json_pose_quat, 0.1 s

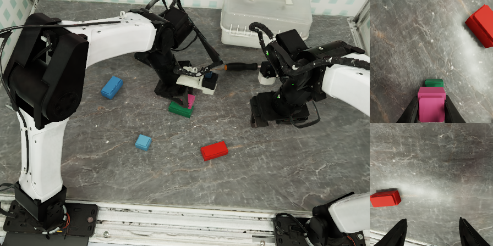R 235 -180 103, 11 10 -99, 23 -97 -8, 67. L 315 18 60, -10 -42 -90, -96 29 -3, 30. Camera -130 15 700, 50 0 -87, 6 -100 3
{"right": {"position": [0.235, -0.180, 0.103], "rotation": [0.045, -0.991, -0.112, -0.060], "gripper": 0.067}, "left": {"position": [0.315, 0.018, 0.060], "rotation": [0.168, 0.578, -0.785, 0.142], "gripper": 0.030}}

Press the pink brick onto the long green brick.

{"right": {"rotation": [0.045, -0.991, -0.113, -0.061], "gripper": 0.068}, "left": {"position": [0.315, 0.019, 0.057], "rotation": [0.170, 0.581, -0.784, 0.135], "gripper": 0.000}}
